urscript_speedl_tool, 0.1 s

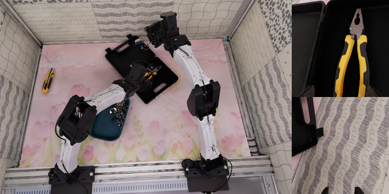R 9 706 635, -54 50 67, -31 -86 39, 31. L -18 866 472, 25 70 66, 69 35 -63, 63. Camera 924, 0 92 38, 100 0 0

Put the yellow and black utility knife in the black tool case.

speedl(in_tool([0.000, 0.000, 0.000, 0.00, 0.00, 0.00]), a=5) # right
rq_move(170) # right
speedl(in_tool([0.018, -0.001, -0.022, 0.00, 0.00, 0.00]), a=5) # left
rq_move(82) # left
